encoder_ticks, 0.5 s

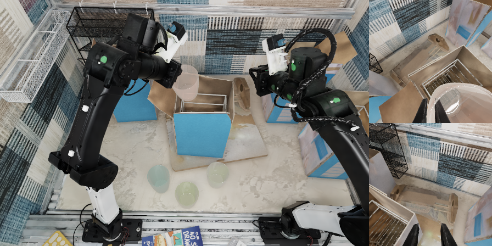R joints 22 72 88 -37 0 0, 361 -169 394, 86 33 -38, 36 -93 -1, 26. L joints -33 104 146 -81 6 6, 345 66 415, 58 -50 -65, -66 -76 0, 11. Camera -138 40 861, 56 1 -83, -1 -100 -2
2293,2863,3045,1622,2047,2047,26,1677,3233,3705,1125,2113,2113,11

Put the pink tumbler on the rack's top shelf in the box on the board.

2293,2863,3045,1622,2047,2047,26,1608,3326,3663,1160,2028,2026,0
